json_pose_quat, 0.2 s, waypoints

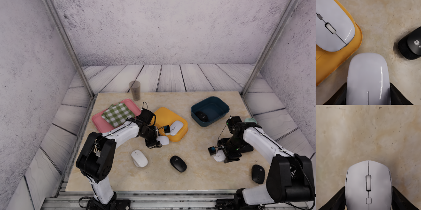R 226 -270 73, -3 16 -99, 98 19 0, 61. L 312 65 72, 8 -54 -84, -99 -13 -1, 55. Camera -131 65 885, 66 1 -75, 0 -100 -1
{"right": {"position": [0.226, -0.270, 0.073], "rotation": [0.062, -0.632, -0.770, -0.052], "gripper": 0.061}, "left": {"position": [0.312, 0.065, 0.072], "rotation": [0.185, 0.719, -0.633, 0.220], "gripper": 0.055}}

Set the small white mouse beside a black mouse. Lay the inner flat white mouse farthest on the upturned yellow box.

{"right": {"position": [0.225, -0.270, 0.073], "gripper": 0.021}, "left": {"position": [0.312, 0.063, 0.072], "rotation": [0.190, 0.718, -0.631, 0.222], "gripper": 0.013}}
